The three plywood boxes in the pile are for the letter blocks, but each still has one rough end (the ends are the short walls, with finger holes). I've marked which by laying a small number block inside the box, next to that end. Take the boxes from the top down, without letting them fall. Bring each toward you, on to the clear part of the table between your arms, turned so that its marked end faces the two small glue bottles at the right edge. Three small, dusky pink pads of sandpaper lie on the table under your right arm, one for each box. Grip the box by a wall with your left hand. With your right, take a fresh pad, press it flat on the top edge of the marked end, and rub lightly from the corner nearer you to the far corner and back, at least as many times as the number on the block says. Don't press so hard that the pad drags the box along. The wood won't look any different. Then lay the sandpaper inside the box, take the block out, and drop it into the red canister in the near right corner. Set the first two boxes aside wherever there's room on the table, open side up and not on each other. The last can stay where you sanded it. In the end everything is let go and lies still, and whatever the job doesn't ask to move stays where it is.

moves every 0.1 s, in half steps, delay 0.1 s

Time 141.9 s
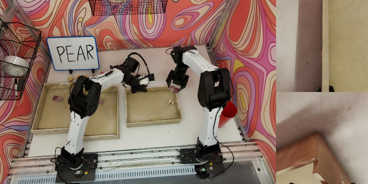C559 R546698375492599486590502457058 L506709377558581504508500400006

R503492508482498502490 L492508503498494502495
R504490480482498502490 L489506509500494502495
R507498436486500503490 L489506509500492502495
R507502414490500503490 L489506511500492502495
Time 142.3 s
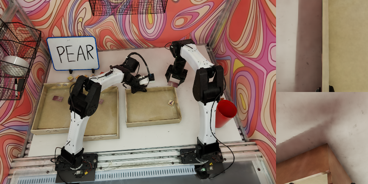C559 R546697380492598482591499458058 L506709377558581504508500400006

R508502376494500505490 L489506509500492502495
R510498354496502506490 L489506511500492504495
R507504344496502504490 L491506509500492504495
R502502356503502506490 L491506507500492504495
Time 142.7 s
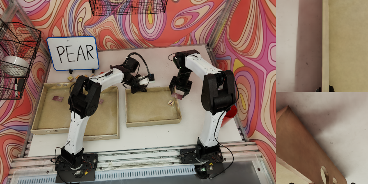C559 R550698359494597477591496458058 L506709377558581504507500400006

R501502368507502507490 L491506507498492502495
R500504384513504507490 L492506505498494502495
R500502410511504507490 L496502504498496500495
R495498445513502507490 L500500500
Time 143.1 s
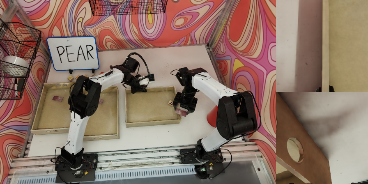C559 R552698336493598482591499458058 L506709377558581504507500400006

R494498471508502505490
R493500487506500504490 L496500504
R494500496 L496500504
R494502498 L496500504
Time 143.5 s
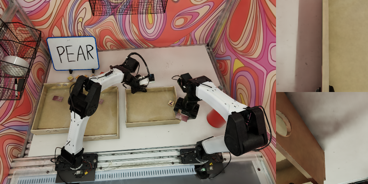C559 R552698330492599487591502458058 L506709377558581504507500400006

R494500499 L496500504
R494502498 L496500504
R496502498 L496500504
R496502498
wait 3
R492502519496502502490 L501506492498500502495
R489502541494502501490 L499512486496502502495
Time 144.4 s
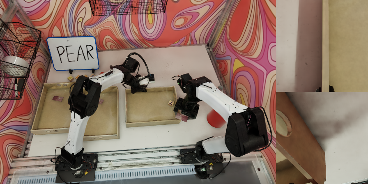C559 R552698330491599488591503458058 L506709377558581504507500400006

R486502593 L499512486
R482498639 L497512486
R480500689508500505490 L497512488
R483500699508498503490 L497512488
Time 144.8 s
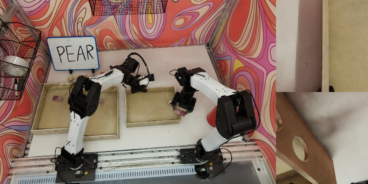C559 R550698342492598481590499456058 L506709377559581504507500400006

R487502680502496502490 L497512490
R493502652494496499490 L497512492496500504495
R497498610492496499490 L494510496498498504495
R499494582490498499490 L494510501498496504495
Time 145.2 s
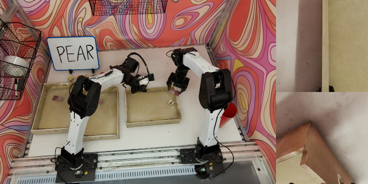C559 R546699371491598483590501456058 L506709377559581505508500400006

R504490528488498499490 L492510503500496504495
R506486495488498499490 L491510507500494504495
R511494441488498499490 L491508509500494504495
R513498415492500499490 L491508509500494504495
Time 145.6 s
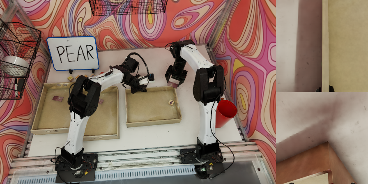C559 R545698379491598481590500456058 L506709377559581505508500400006

R514498379 L491508509502494504495
R517498347492502499490 L493508509502494504495
R511502344 L493508507500494504495
R507500350 L493508507500494504495
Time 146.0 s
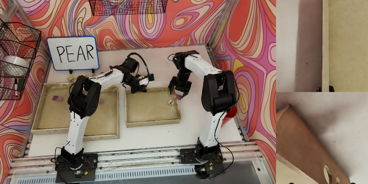C559 R549699358492597477590497456058 L506709377559581504508500400006

R508502362 L494508505500494504495
R508502376 L496508504500494504495
R505500414504502500490 L496508500498496504495
R503498440508500501490 L499510494498498504495
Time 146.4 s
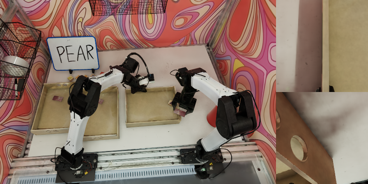C559 R550699335491598480590499456058 L506709377559581504507500400006

R500498482510500501490 L497510492498500504495
R498498518512498501490 L499510488496502504495
R494500566510498501490 L497512488
R494500596508498501490 L499510488
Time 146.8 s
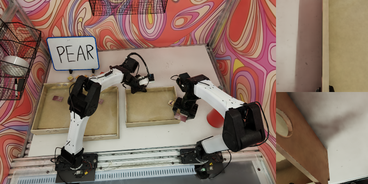C559 R550698331490598483590501457058 L506709377559581504507500400006

R491500632504498500490 L499512488
R493500654 L499512486496502504495
R492500664504496500490 L499512488
R493502658500496498490 L497512488
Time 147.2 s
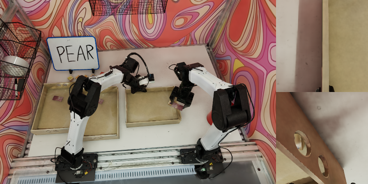C559 R548699349490598483590502456058 L506709377559580504507500400006

R496502642498496498490 L497512490
R500502624494496498490 L497512492498500504495
R505498589490496497490 L496510498498498504495
R507494565488498497490 L494510501500496504495
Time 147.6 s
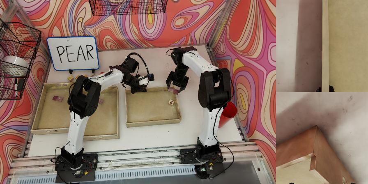C559 R545699373489598484590502456058 L506709377559580504508500400006

R509490517486498497490 L492508505500494504495
R509488485486498497490 L491508509499494506495
R513494441488498497490 L489508509501492506495
R513498417494498498490 L489508511501492506495
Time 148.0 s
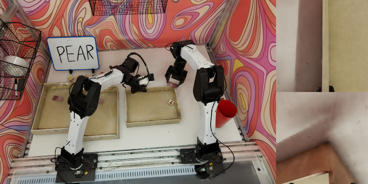C559 R545698379490598481590501456058 L506709377559580504508500400006

R516498379496500500490 L489508511501492506495
R519496349494500498490 L489508513501492506495
R513502345 L489508511502492504495
R508500354504502500490 L491508511502492504495
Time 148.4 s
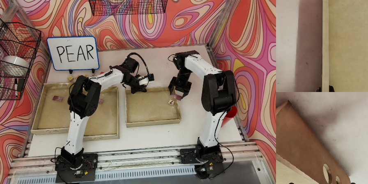C559 R549699358491597476590498456058 L506709377559580504508500400006

R509502364 L491508509500494504495
R510504380504502500490 L492508505499494506495
R505500416508502501490 L494508501498496504495
R503498440508500501490 L496510496498498504495
